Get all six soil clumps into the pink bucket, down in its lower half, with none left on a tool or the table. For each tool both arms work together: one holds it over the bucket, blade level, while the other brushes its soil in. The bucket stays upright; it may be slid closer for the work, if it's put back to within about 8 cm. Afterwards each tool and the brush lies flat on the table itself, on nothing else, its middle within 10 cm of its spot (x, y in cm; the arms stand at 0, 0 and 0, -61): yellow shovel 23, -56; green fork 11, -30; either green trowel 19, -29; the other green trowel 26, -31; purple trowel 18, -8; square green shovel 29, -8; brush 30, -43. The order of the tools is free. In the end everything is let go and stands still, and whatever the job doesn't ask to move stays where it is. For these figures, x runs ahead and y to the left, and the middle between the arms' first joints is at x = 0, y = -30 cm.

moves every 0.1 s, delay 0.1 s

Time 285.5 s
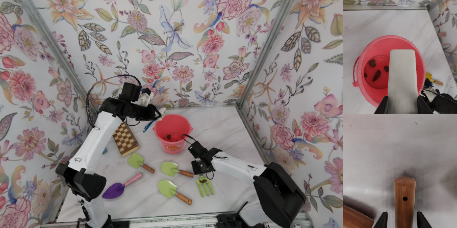C547 R532701330496598521598500518035 L480631371557570542582453468033

R503515496498500499493
R503513496
R504512495
R504512495497500498500
R504511495497500498500
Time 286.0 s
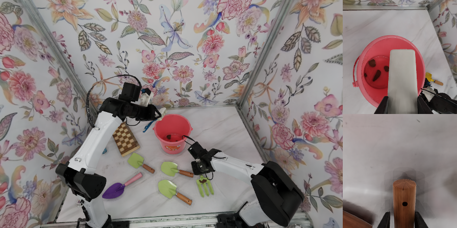C547 R532703330496598521598500518028 L480631371557570542582453468033

R504510495497500498493
R503507496498500499493
R501503499
R501502500
R501502500
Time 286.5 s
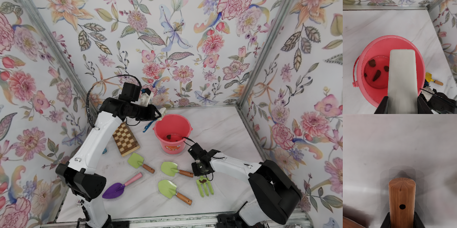C547 R533705329497598519598499519023 L480631371557570542582453468033

R501502499
R501502499500500500478
R501502499500500500478
R501502499500500499478
R501502499
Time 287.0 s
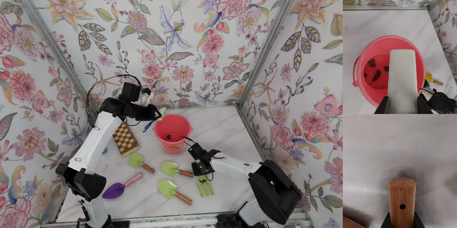C547 R533705330497598520598500519023 L480631370557570542582453468033

R501502499
R501502499
R501502499
R501502499
R501502499
R501502499
R501502499
R501502499
R501502499
R501502499
R501502499
R501502499
R501502499
R501502499
R501497499
R501492499
R503486498500501499490
R504480498
R509473500500506500490
R513466504501511501490
R515462513503518502490
R516461518504522502490
R519466520503526501490
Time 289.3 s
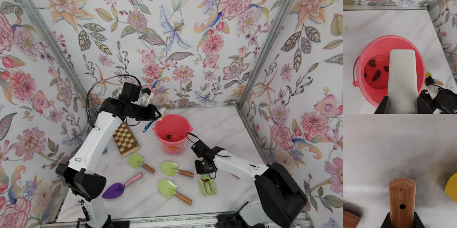C547 R538700330499599517600499508023 L480631370557570542582453468033

R521469520503528500490
R522472521503529499490
R523476521502529498490
R523480522501529498490
R524482523501530498490
